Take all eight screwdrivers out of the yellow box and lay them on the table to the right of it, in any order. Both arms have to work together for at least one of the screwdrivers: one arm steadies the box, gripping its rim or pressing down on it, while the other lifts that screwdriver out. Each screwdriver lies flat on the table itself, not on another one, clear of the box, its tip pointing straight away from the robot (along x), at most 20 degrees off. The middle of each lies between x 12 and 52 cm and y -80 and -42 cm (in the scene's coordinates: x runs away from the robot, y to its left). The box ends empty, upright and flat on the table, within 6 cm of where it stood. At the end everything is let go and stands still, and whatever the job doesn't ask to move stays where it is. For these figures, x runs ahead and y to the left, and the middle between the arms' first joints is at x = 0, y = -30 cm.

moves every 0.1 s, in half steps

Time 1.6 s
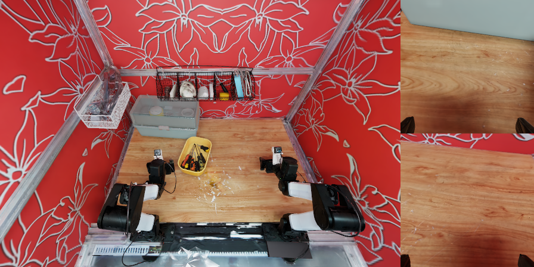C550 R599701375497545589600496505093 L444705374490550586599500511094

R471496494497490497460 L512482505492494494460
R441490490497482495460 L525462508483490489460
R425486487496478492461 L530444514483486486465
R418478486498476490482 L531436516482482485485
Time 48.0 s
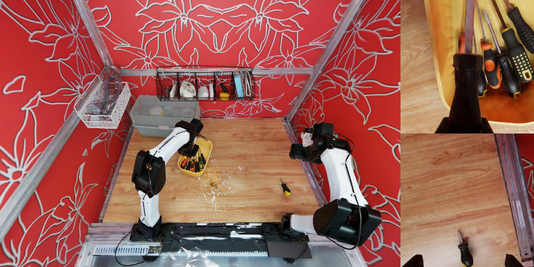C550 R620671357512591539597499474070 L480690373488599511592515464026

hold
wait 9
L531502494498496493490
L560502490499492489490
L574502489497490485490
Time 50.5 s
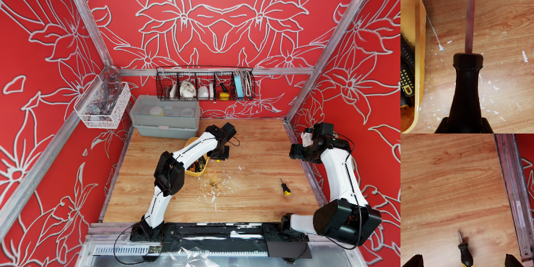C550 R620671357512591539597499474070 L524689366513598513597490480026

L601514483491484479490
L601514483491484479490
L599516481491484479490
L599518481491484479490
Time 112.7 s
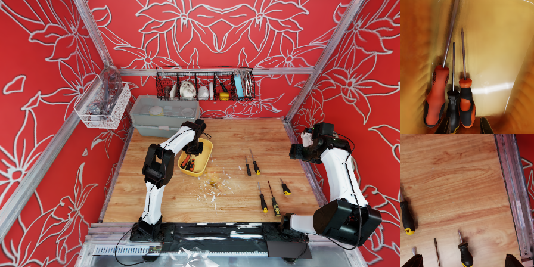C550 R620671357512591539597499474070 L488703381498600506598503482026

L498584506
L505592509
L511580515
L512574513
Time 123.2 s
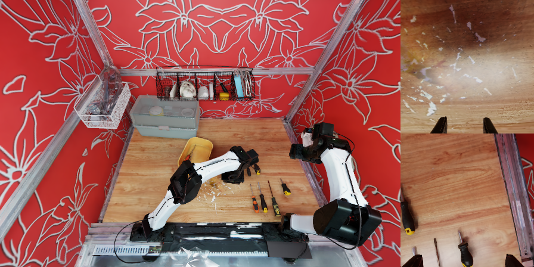C550 R620671357512591539597499474070 L534701340495600501599506487032

L426464542503514500500
L424464544503514500500
L421464544503514500500
L423466542503514503500
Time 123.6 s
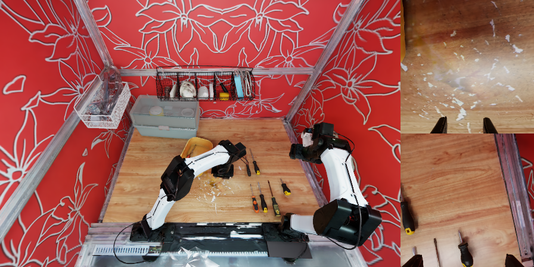C550 R620671357512591539597499474070 L522700346492600499598508483032

L419466544503514503500
L417468543503516503500
L417470540502516504500
L416468541502516504500
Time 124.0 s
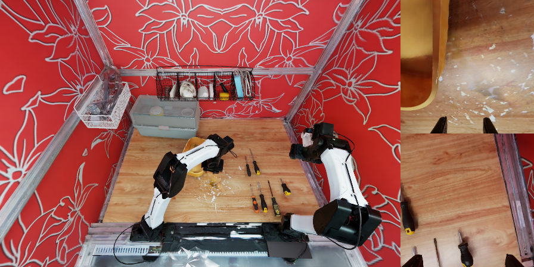C550 R620671357512591539597499474070 L510700353489599498597510480032

L416468541503516505500
L415468536502514507500
L412470536502514507500
L414472534500514506500
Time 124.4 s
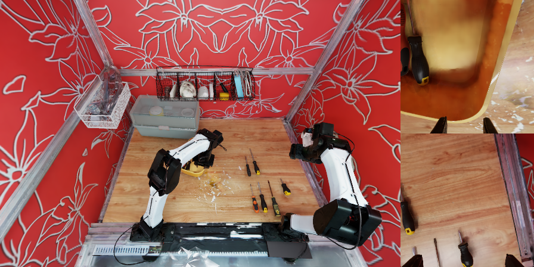C550 R620671357512591539597499474070 L498699361486599498596513477032

L417474530500514506500
L438474521502514504500
L453482513502514504500
L462488508503512503500
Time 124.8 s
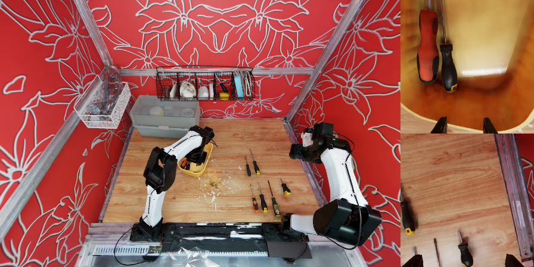C550 R620671357512591539597499474070 L489700365482598497595516473032

L465492510503510503500
L467492514506506500500
L472488515507506498500
L477488512506506500500
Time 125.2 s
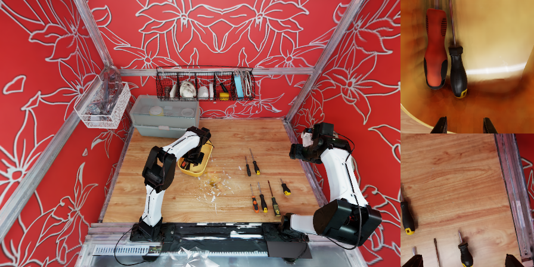C550 R620671357512591539597499474070 L485703366481598496594517471032

L480486512506506500500
L481484510507504498500
L478488510504504498500
L481486507
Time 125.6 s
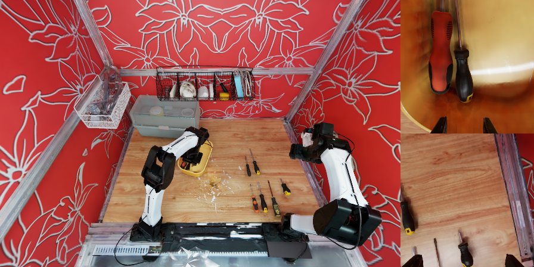C550 R620671357512591539597499474070 L483704367481598496594517470032

L486482507504504498500
L492482504506504500500
L493482502506502500500
L492482501
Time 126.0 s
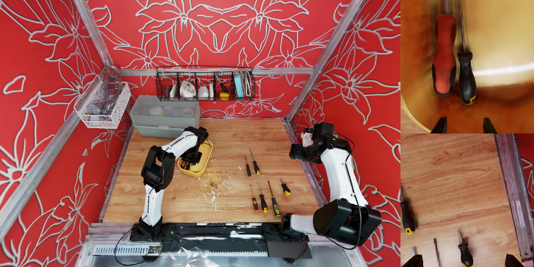C550 R620671357512591539597499474070 L482704368480598497593518469032

L493482499
L494480500
L496482502
L496488502
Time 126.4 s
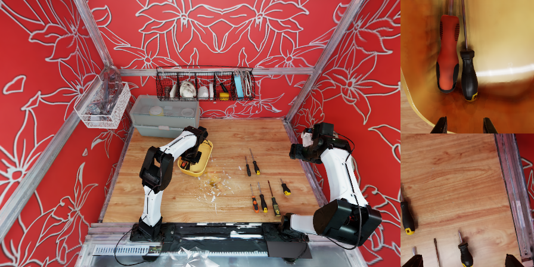C550 R620671357512591539597499474070 L482702368481598499593518469032

L497496500
hold
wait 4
L495526496
L493550496498498499500
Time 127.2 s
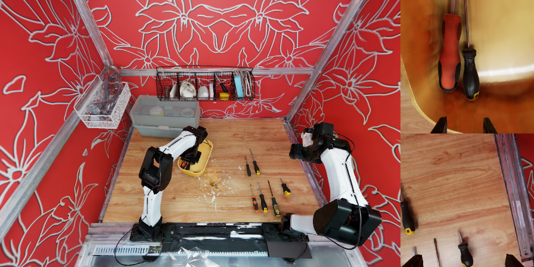C550 R620671357512591539597499474070 L481703367480598499593518469032

L494548498
L500548506
L510546513505500494500
L509542511504500495500
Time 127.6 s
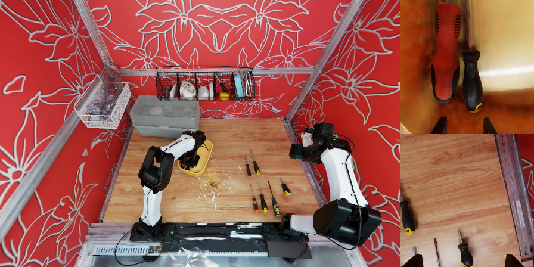C550 R620671357512591539597499474070 L479709366480598498594518470032

L509542508
L509542508
L506544505
L506544505
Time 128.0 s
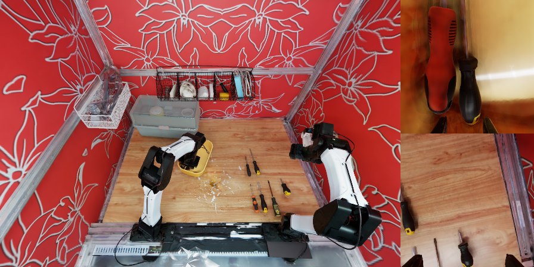C550 R620671357512591539597499474070 L480712367481598500594518470032

L506542505
L506542502
L503542500
L504542498
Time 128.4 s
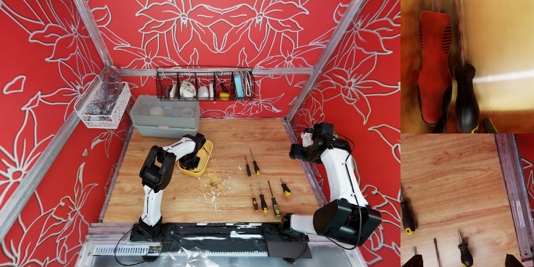C550 R620671357512591539597499474070 L480715367482598501594518470032

L504536498
L503532500
L503526500
L504526498
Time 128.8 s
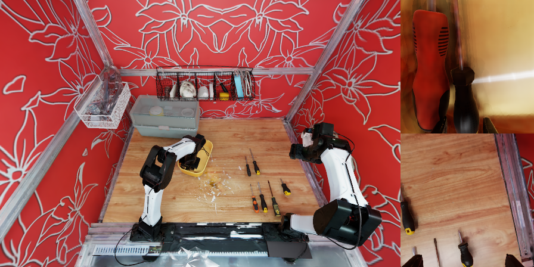C550 R620671357512591539597499474070 L480716367482598501594518470032

L503524497
L503524497
L503522497
L503514497
